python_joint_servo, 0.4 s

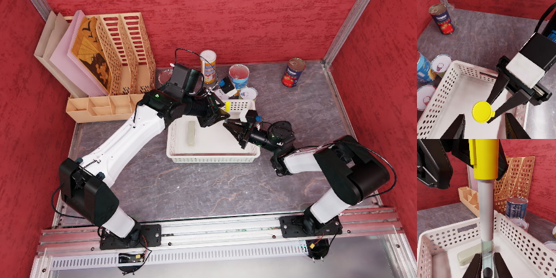R joints 26 97 27 70 -31 -1, 326 -42 167, 52 85 -1, 85 -52 1, 10. L joints -35 96 88 -37 30 28, 324 -24 251, 23 -76 -61, -96 -27 -3, 40. Camera -81 43 853, 46 -2 -89, -6 -100 -1
right.servo_j([0.460, 1.689, 0.478, 1.230, -0.546, -0.009])
right.gripper.move(0.010)
left.servo_j([-0.606, 1.667, 1.542, -0.644, 0.522, 0.490])
left.gripper.move(0.040)

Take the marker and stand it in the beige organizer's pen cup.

right.gripper.move(0.000)
left.servo_j([-0.628, 1.710, 1.530, -0.596, 0.493, 0.458])
